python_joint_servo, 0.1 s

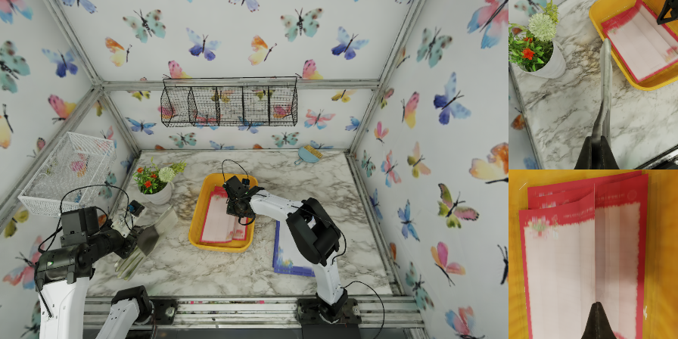R joints 44 115 82 -31 4 50, 348 9 68, 35 25 -90, -8 -95 -30, 1. L joints 12 41 59 -70 19 41, 177 289 252, 63 -18 -75, -50 -84 -22, 9. Camera -120 -65 901, 63 0 -77, -1 -100 -1
right.servo_j([0.759, 2.008, 1.424, -0.550, 0.067, 0.865])
right.gripper.move(0.001)
left.servo_j([0.217, 0.720, 1.028, -1.230, 0.328, 0.720])
left.gripper.move(0.009)

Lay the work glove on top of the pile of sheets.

right.servo_j([0.756, 2.022, 1.402, -0.530, 0.129, 0.860])
right.gripper.move(0.000)
left.servo_j([0.232, 0.720, 1.026, -1.227, 0.350, 0.734])
left.gripper.move(0.000)
